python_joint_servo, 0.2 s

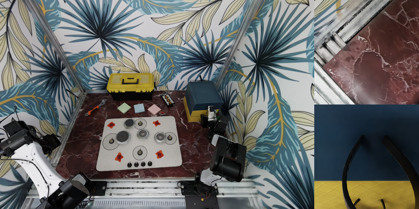R joints -24 87 33 30 -26 -12, 401 -400 120, 92 7 -39, 8 -100 1, 54. L joints 49 58 70 -80 1 1, 135 448 228, 25 27 -93, 73 -69 -1, 76. Camera -113 -64 888, 62 -1 -78, -1 -100 1
right.servo_j([-0.411, 1.521, 0.583, 0.527, -0.456, -0.203])
right.gripper.move(0.054)
left.servo_j([0.852, 1.004, 1.225, -1.396, 0.021, 0.019])
left.gripper.move(0.076)

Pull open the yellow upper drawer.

right.servo_j([-0.403, 1.540, 0.609, 0.534, -0.443, -0.188])
right.gripper.move(0.055)
